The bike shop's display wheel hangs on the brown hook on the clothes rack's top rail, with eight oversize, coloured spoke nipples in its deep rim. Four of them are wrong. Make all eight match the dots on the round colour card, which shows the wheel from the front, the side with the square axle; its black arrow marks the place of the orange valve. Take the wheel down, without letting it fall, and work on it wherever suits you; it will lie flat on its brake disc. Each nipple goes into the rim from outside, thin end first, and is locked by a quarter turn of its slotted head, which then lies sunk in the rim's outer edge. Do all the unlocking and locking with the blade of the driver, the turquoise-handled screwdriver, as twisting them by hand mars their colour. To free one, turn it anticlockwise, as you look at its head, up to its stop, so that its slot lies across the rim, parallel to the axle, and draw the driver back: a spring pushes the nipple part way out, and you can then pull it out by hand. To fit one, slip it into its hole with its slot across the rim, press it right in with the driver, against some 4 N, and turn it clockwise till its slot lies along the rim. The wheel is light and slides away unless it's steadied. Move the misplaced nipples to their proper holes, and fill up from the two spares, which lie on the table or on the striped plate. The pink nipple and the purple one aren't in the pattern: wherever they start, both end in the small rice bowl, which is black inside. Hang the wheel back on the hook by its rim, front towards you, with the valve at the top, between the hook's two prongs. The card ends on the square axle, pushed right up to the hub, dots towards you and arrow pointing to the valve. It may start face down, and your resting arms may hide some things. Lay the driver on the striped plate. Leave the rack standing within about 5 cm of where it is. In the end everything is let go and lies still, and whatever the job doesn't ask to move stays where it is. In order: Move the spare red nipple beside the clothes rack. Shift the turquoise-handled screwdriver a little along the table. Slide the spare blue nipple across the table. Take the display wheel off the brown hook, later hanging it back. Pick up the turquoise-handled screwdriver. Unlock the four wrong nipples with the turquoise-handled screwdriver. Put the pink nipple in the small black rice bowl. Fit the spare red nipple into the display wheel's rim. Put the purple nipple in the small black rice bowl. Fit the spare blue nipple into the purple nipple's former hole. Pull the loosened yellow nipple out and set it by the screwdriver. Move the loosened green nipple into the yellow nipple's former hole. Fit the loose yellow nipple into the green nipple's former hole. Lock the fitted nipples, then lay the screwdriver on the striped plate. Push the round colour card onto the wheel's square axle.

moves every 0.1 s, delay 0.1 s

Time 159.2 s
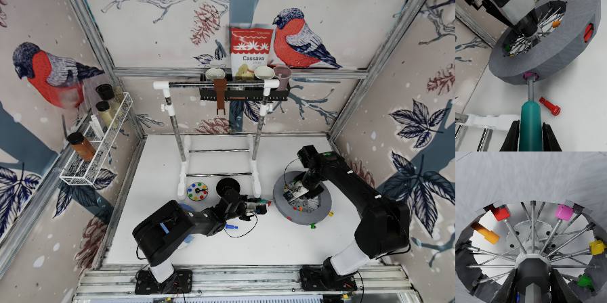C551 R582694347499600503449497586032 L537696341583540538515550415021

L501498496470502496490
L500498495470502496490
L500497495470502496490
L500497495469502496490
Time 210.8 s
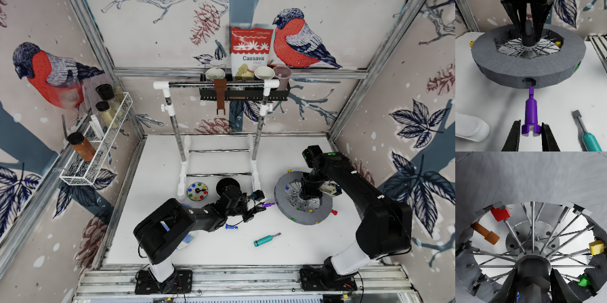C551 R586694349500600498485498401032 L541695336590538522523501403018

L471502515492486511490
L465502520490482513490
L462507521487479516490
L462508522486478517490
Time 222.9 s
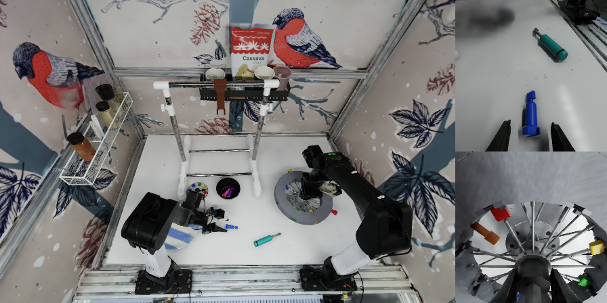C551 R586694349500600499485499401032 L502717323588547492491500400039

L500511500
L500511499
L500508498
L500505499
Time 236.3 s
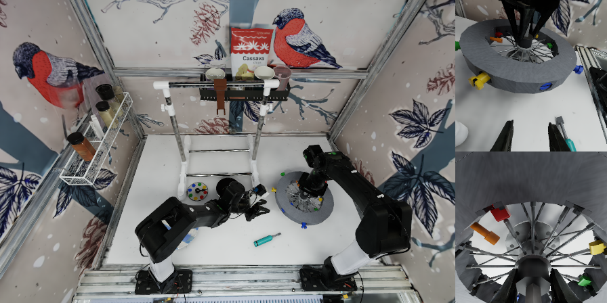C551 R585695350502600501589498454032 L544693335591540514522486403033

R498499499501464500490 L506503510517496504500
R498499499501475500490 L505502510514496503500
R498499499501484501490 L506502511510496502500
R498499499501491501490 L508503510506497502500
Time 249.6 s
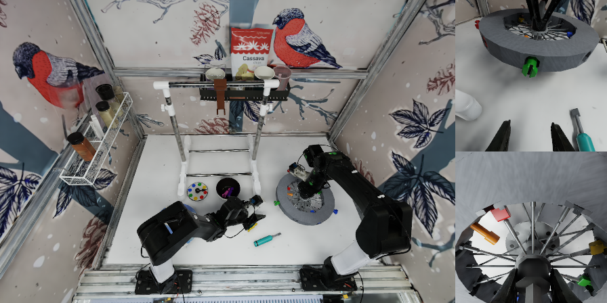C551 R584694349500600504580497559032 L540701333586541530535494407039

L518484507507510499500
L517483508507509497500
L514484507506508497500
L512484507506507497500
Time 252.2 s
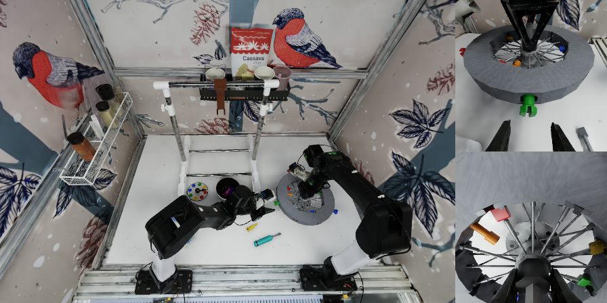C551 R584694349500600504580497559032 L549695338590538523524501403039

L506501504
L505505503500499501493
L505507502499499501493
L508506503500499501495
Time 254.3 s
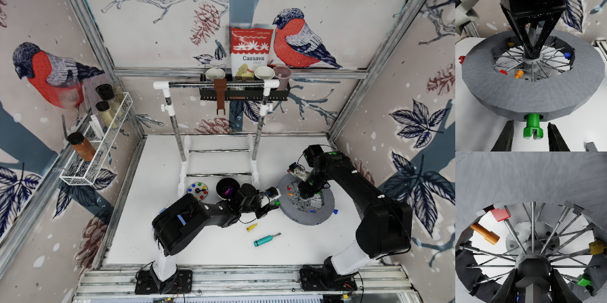C551 R584694349500600504580497559032 L554695340590537524524503403032

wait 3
L500500500500500500468
L500500500500500500468
L500500500500500500482
L500500500500500500482
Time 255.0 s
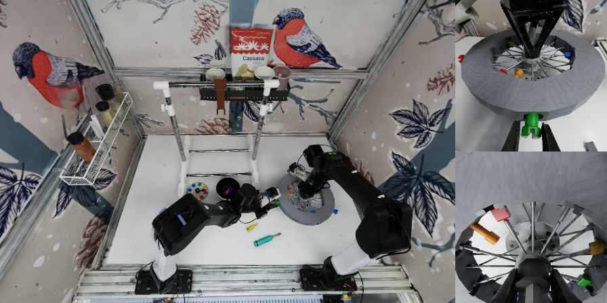C551 R584694349500600504580497559032 L554695340590537524524503403019

L500500500500500500482
L498500499
L496500499
L490500498
L485500496
L479501493
L476500492
L479499493
L482500494
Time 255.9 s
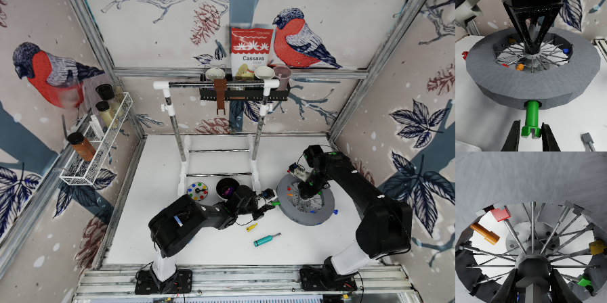C551 R584694349501600504580497559032 L550695339590537524525502403019

L484499494
L484499494
L484496494
L486496495
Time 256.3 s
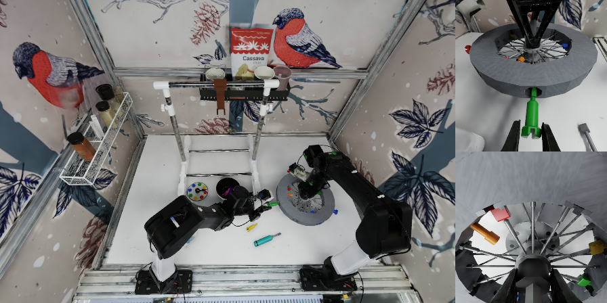C551 R584694349501600504580497559032 L546696338589538524525501403019

L487496495
L487496495
L490494495
L493491496502502498490
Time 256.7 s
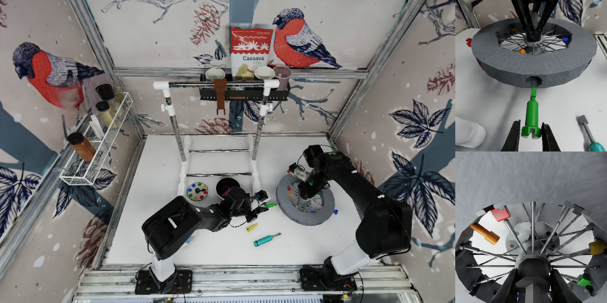C551 R584694349501600504580497559032 L544698337589539524526500403019

L495489497503502498490
L495489497503502498490
L495489497503502498490
L495490497502502498490
L496492498502502499490
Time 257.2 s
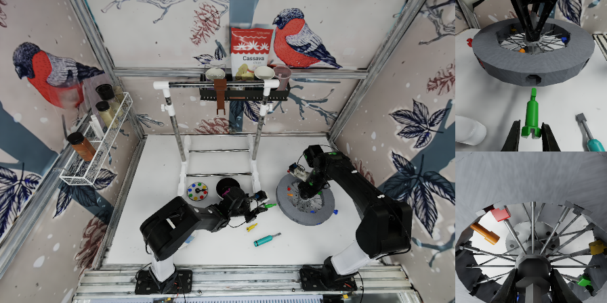C551 R584694349501600504580497559032 L543696337589538524525501403019

L498495498
L499500498
L500502498
L500502499
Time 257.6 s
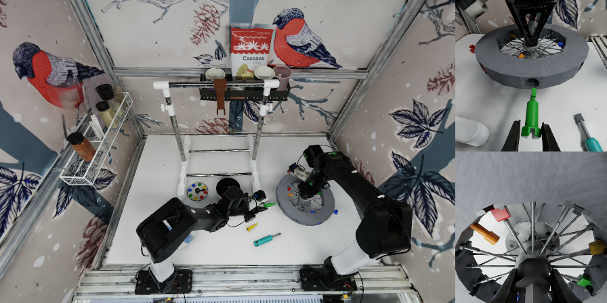C551 R584694349501600504580497559032 L542695337590537523524503403019

hold
hold
hold
hold
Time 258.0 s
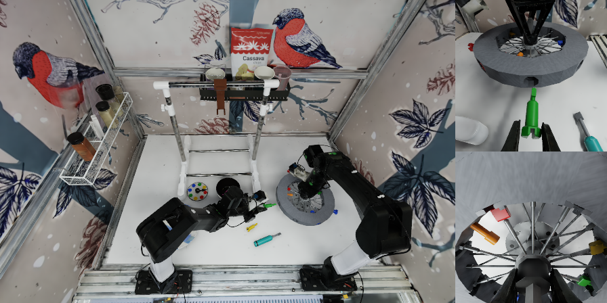C551 R584694349501600504580497559032 L542695336590538523524502403019

R500500500500506500490 L496500499501498499490
R500500500500512500490 L491500498501497499490
R500500500500528500490 L491500497502494499490
R500500500500541501490 L494496500504492497490
R501500500500550501490 L499493504506490496490
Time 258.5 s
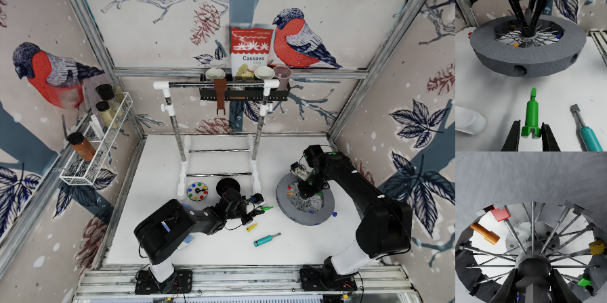C551 R584694349501600504590498542032 L539698335588540525526502404019

R501500500500555501490 L502493505505490496490
R500500500500545501490 L506491507505491496490
R500500499500534500490 L508491509504493496490
R501500499500524500490 L509493509503494497490
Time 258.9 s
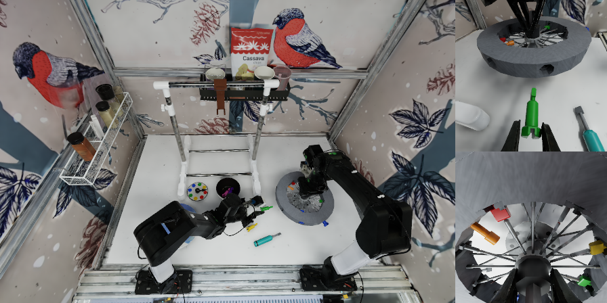C551 R585694350502600503600498500032 L540697334587537531531506405019

R501500499500516500490 L508495508501495498490
R502500499500510500490 L510496508501496498490
R501500499500506500490 L512497509501497498490
R501500499500503499490 L510498508500497498490
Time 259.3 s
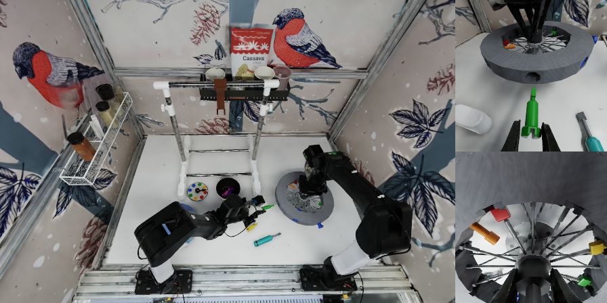C551 R584694350501600502599499487032 L541696335587536533533507406019

L507500507500497499490
L505500506500497499490
R502500499 L505500506
L505500506
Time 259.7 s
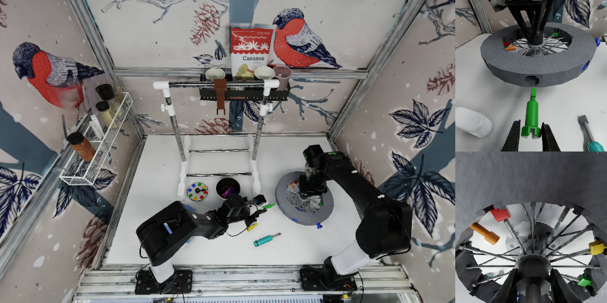C551 R584694350501600502599499485032 L542696335587536534534507406019

L505500505
L504499504
L503499503
L502498502
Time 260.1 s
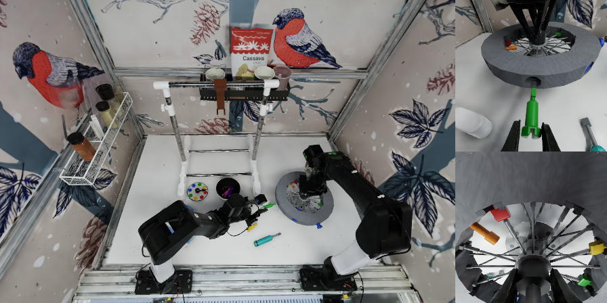C551 R584694350501600502599499485032 L543696336586536535535506407019

L501498502
hold
hold
hold
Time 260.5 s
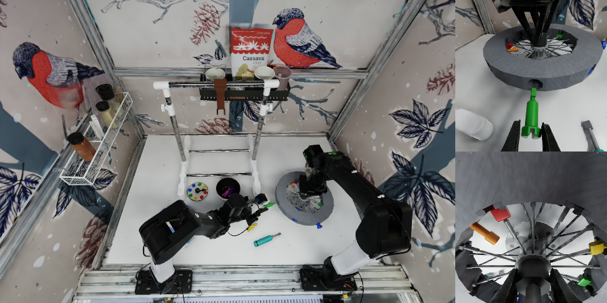C551 R585694350502600503599499485032 L543696337587535536536507407019

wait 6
L500498499
L500496499
L500497499
L500497499
L499498499
L499498499
L499498499
L499498499
L499498499
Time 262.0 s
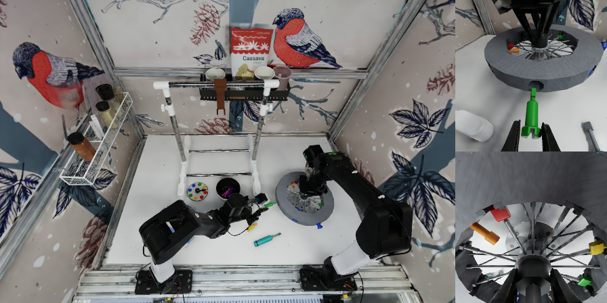C551 R585694350502600503599499485032 L543696337587535536536506407019

L499497499
L500496499
L500496500
L500498500
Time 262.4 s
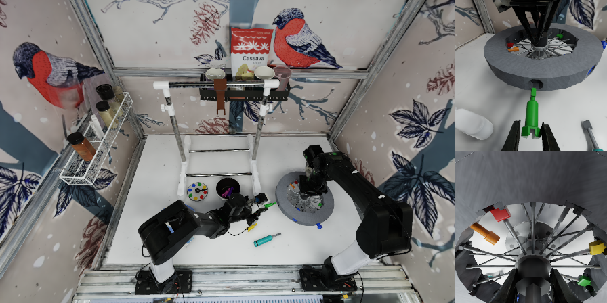C551 R585694350502600503599499485032 L543695337586535536536506407019

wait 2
R497500500
R494500499500501500490
R490500498
R487500498
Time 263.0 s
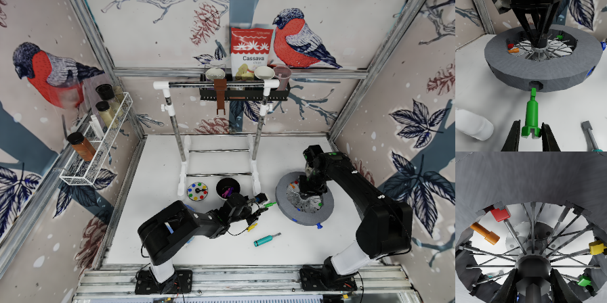C551 R584694350502600503599498485032 L543695337586535536536506407019

R487500498
R489500498
R490500498
R490500498
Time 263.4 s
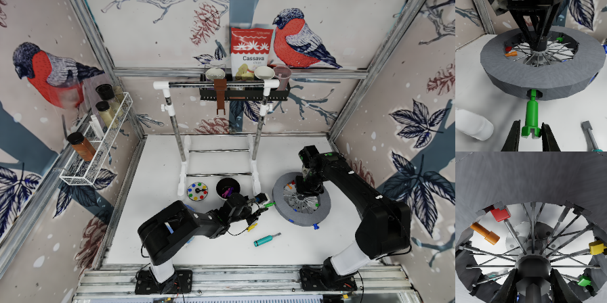C551 R581694349502600503599498485032 L543695337586535536536506407019

R491500498
R494500499
R496500499
R498500500
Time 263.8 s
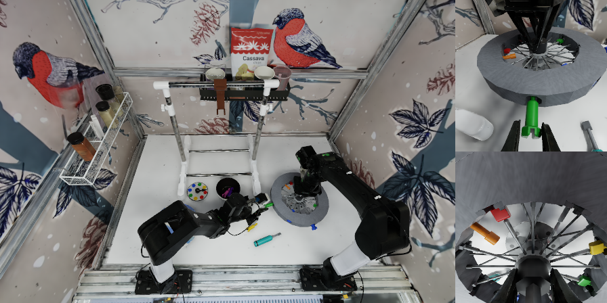C551 R579694349502600503599499485032 L543695337587535536536506407019

R498500500
R498500500
R498500500
R498500500
hold
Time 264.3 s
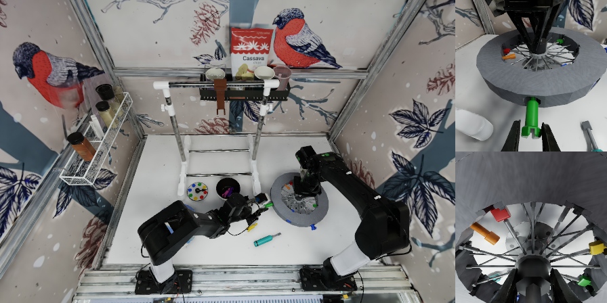C551 R578694349502600503599499484032 L543695337587535536536506407019

hold
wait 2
R496500499
R493500498500499501490
R491500498
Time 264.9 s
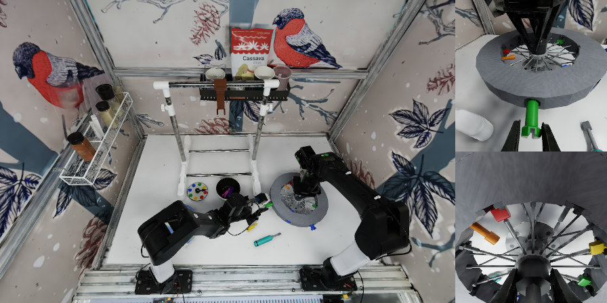C551 R577694348502600503599498485032 L543695337587535536536506407019

R491500498
R491500498
R491500497
R493500498
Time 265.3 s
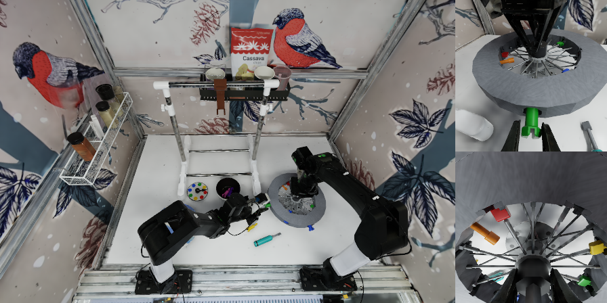C551 R575694348502600503599499486032 L543695337587535536536506407019

R496500499
R498500500
hold
hold
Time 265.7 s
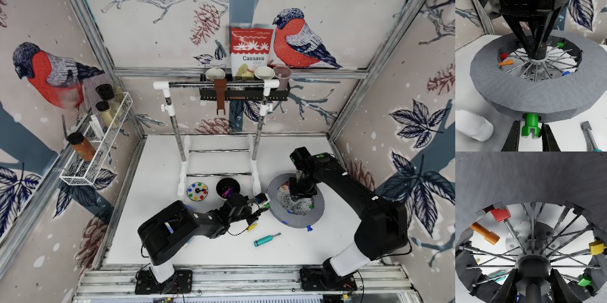C551 R574694347502600503599499485032 L543695337587535535536506407019

L500500500500500500516
L500500500500500500516
L500500500500500500514
hold
hold
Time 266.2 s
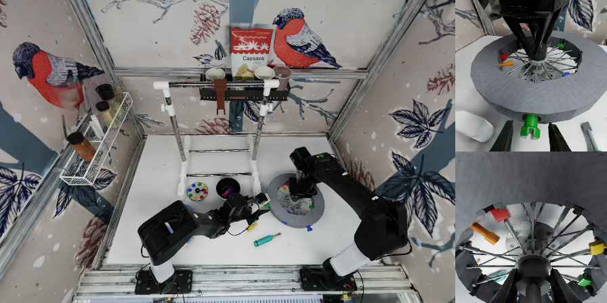C551 R574694347502600503599499485032 L543695337587535536536507407033

hold
L496501499
L491502498
R504500501 L482505492499499501500
R508500502 L473506487498499501500
R517500504500494500490 L469510481497496502505
R524500505500488499490 L470513478497493502505
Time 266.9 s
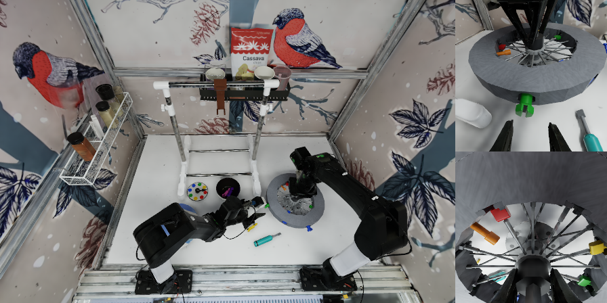C551 R575694348501600502599500485032 L537698332586537535536505407035

R526500505500485499490 L475515478496492503500
R520500504500483499490 L478516481496491503500
R515500503500482499490 L480513485496490503500
R511500502500484499490 L481511488497490502500
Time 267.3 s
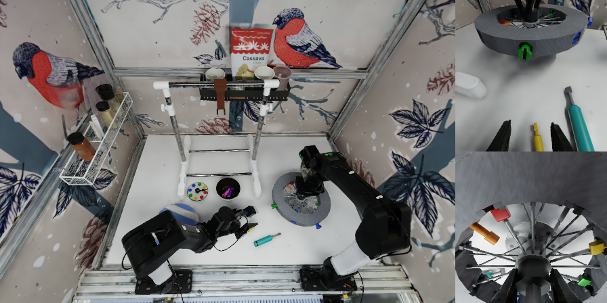C551 R582694349501600503600499496032 L530703324583542537540502408038

R509500502500486499490 L483510491497490502500
R508500501500488499490 L485509494498491502500
R507500501500491499490 L489506497498493501500
R505500501500492499490 L490505498499494501506
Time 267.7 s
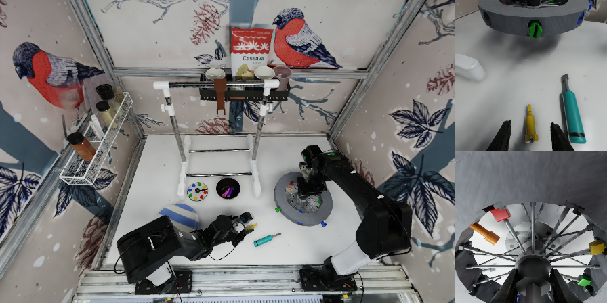C551 R583694349501600503600499508032 L526706320579546540545501411038

R504500501500493499490 L491504498499494501506
R504500501500493499490 L490505496499495501500
R504500501500494499490 L490505496499495501500
R503500501500494499490 L490506497499495501500
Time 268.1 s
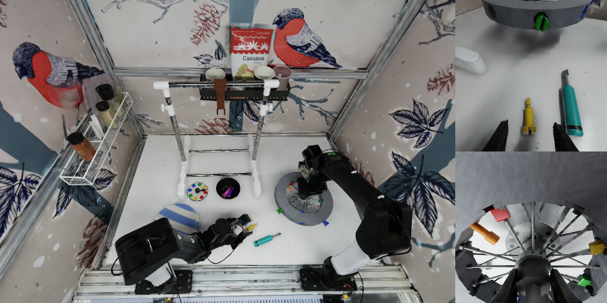C551 R583694349501600503599499513032 L524707318578547542547501412043

R503500501500494499490 L491505497499495501500
R503500501500484499490 L493503499499496500500
R503500501500475499490 L495501501500496500500
R504500501500467499490 L496501502500497500500
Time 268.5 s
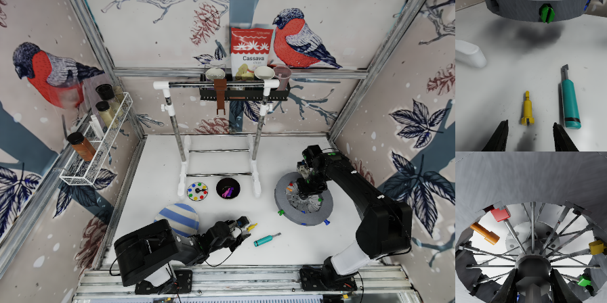C551 R583694349500600503597499524032 L523708317577547543549500413043

R504500501500463498490 L496501502500497500500
R504500501500468498490 L496501501
R503500501500473498490 L496502501
R503500501500482499490 L497502501
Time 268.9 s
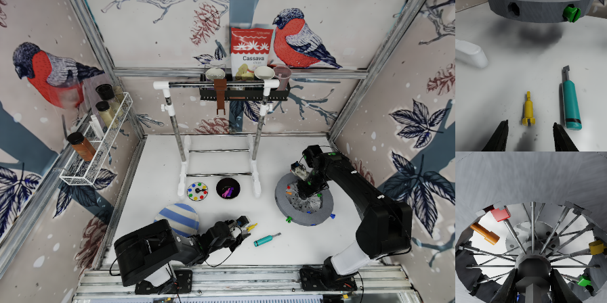C551 R583694349500600504586498552032 L522708317576547544550500413043

R503500501500489499490 L498501501
R504500502500494499490
R503500502500496499490
R504500502
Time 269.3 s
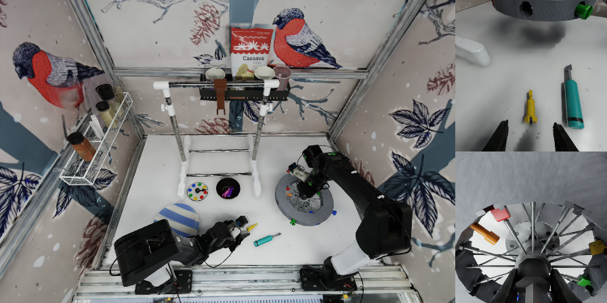C551 R583694349500600504581498558032 L522708318576547545551500414043

R503500502
R503500502
R502500501
R502500501
